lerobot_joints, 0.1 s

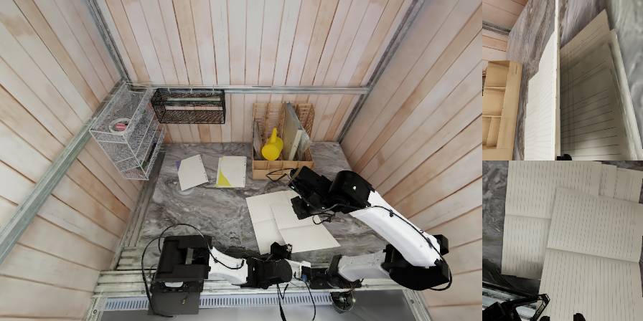R joints 54 76 96 -94 14 34, 172 -140 284, 34 9 -94, 31 -95 2, 17. L joints -91 103 45 27 -40 44, 97 -132 93, 62 -67 -40, -55 -2 -83, 1. Camera -113 68 884, 63 -2 -77, -2 -100 1
{"right_j1.pos": 54.2, "right_j2.pos": 76.5, "right_j3.pos": 96.4, "right_j4.pos": -93.7, "right_j5.pos": 13.9, "right_j6.pos": 34.0, "right_grip.pos": 18, "left_j1.pos": -91.2, "left_j2.pos": 102.8, "left_j3.pos": 45.0, "left_j4.pos": 26.7, "left_j5.pos": -39.7, "left_j6.pos": 44.2, "left_grip.pos": 1}

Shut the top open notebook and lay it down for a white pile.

{"right_j1.pos": 53.8, "right_j2.pos": 76.4, "right_j3.pos": 97.8, "right_j4.pos": -91.7, "right_j5.pos": 16.0, "right_j6.pos": 35.0, "right_grip.pos": 17, "left_j1.pos": -91.3, "left_j2.pos": 102.8, "left_j3.pos": 45.1, "left_j4.pos": 27.3, "left_j5.pos": -40.0, "left_j6.pos": 44.2, "left_grip.pos": 0}
